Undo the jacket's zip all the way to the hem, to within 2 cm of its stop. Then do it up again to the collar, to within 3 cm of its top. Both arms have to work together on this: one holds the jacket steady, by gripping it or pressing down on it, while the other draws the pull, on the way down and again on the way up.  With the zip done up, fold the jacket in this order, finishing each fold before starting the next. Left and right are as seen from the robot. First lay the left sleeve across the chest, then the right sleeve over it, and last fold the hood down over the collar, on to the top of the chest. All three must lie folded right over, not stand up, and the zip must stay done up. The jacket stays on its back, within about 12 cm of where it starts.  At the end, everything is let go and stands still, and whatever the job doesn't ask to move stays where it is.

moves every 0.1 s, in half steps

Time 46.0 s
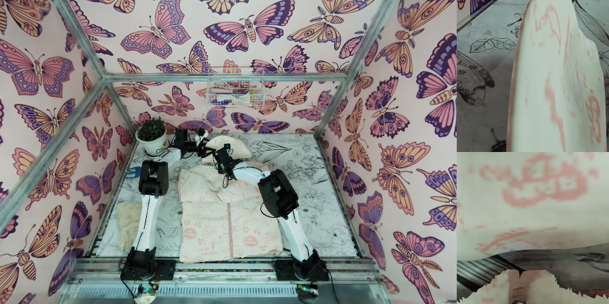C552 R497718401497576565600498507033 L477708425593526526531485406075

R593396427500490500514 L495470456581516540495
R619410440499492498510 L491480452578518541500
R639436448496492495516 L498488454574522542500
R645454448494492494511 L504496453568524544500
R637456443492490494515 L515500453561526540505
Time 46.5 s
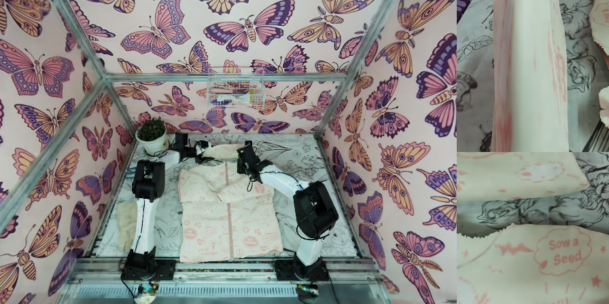C552 R521699389495575566600501507057 L477709414590535527516531406070

R630450441492488494510 L521500454553528536505
R626446446496490495515 L506494458540524527507
R625448451497494497510 L486488462529518520500
R603464460497496497509 L453484462512510513500
R580476469497498497500 L431482461501504510500
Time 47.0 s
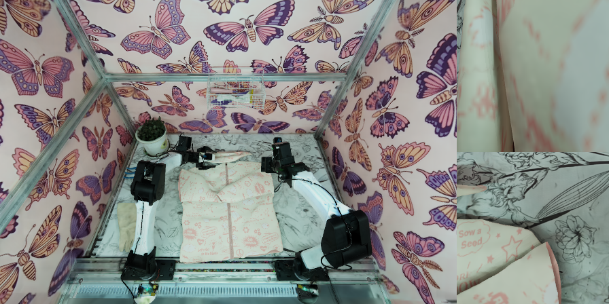C552 R551683381497573568600502503078 L479712404587544521494552415078

R541496477495496497500 L415454462494500506500
R513512481492492496500 L410428461489498504500
R497516484492492496500 L424378471496500499500
R498516486494492495500 L439342479503500495500
R498514488495494497500 L454340493509500495500
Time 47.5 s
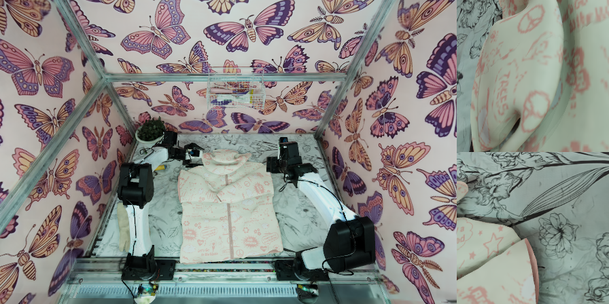C552 R555682380496573568600501504079 L464699402585547523494551414078

R499512490495494497500 L464354499511500495500
R498506492 L477406493505500494500
R499502496 L486448488
L491472484494502495500
L491474486
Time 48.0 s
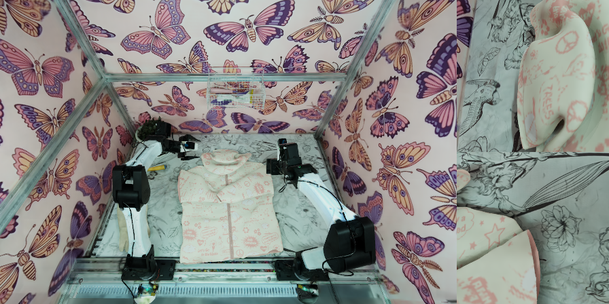C552 R554684379495575566600500507079 L462687403585546525495555416078

L493472490
L491470492
L492470496
L495474497
L499480496
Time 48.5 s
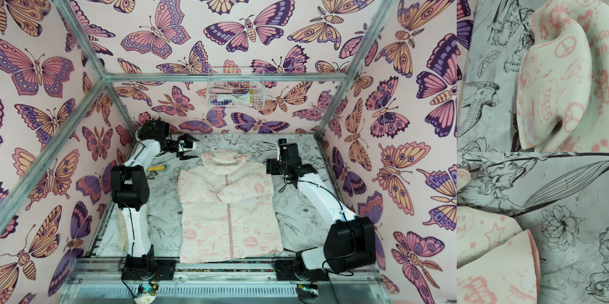C552 R554684379495575566600500507079 L461685402586545524496553416078

L501488497
L502496499
hold
L501504502
L501504502
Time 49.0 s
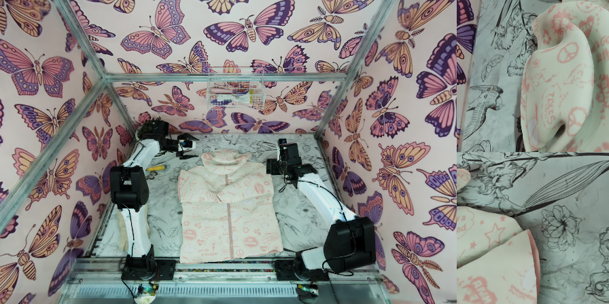C552 R554684379495575566600500507079 L461683401587544524496554416078

L501504502
hold
hold
hold
hold
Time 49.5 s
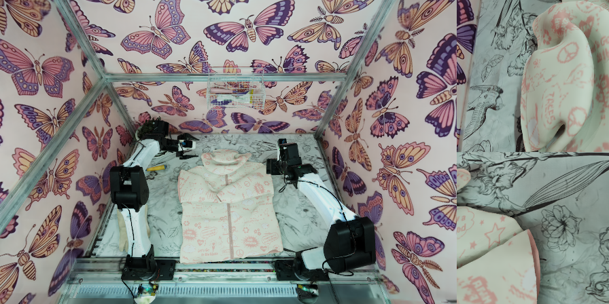C552 R554684379495575566600500507079 L461683401587544524496554416078

hold
hold
hold
hold
hold
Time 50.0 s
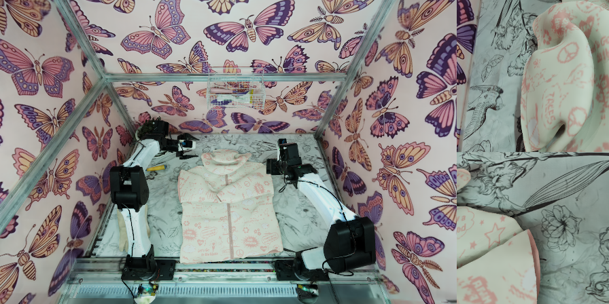C552 R554684379495575566600500507079 L461683401587544524496554416078

hold
hold
hold
hold
hold
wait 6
done
